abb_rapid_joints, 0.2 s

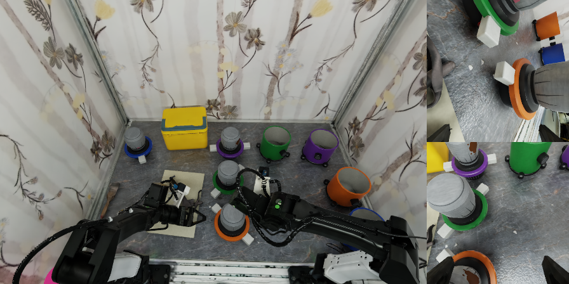R joints 63 78 61 -51 40 62, 227 -93 187, 70 -4 -71, -10 -99 -5, 98. L joints -13 75 20 -5 51 -15, 191 123 64, 11 -82 -56, -32 -56 77, 99. Camera -133 39 920, 63 2 -77, 2 -100 -1
T_ROB_R: MoveAbsJ [63.0,77.6,60.6,-50.7,40.4,61.6], vmax, fine, tool0;
T_ROB_R: g_MoveTo 98.5;
T_ROB_L: MoveAbsJ [-13.3,75.0,20.0,-4.8,50.5,-14.6], vmax, fine, tool0;
T_ROB_L: g_MoveTo 99.2;

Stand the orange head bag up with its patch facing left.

T_ROB_R: MoveAbsJ [72.7,89.2,78.8,-74.8,38.8,81.6], vmax, fine, tool0;
T_ROB_L: MoveAbsJ [-13.6,75.1,21.2,-3.8,52.9,-14.4], vmax, fine, tool0;
